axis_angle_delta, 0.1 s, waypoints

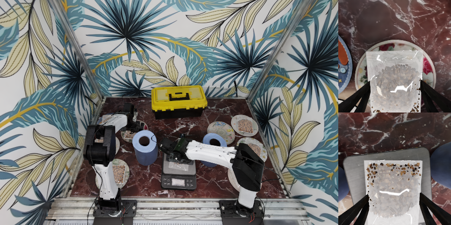R 233 -14 66, 31 -8 -95, -15 -99 4, 93. L 439 273 25, 32 -4 -95, -10 -100 0, 94. Camera -97 54 880, 62 -1 -78, 0 -100 1

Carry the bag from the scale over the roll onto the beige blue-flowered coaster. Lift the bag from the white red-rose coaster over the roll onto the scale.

right position: 0.3 0.4 0.0; rotation: 0.79 -0.28 -0.55 0.8; gripper: 9.4
left position: -0.3 0.0 -0.6; rotation: 0.43 -0.05 0.90 0.9
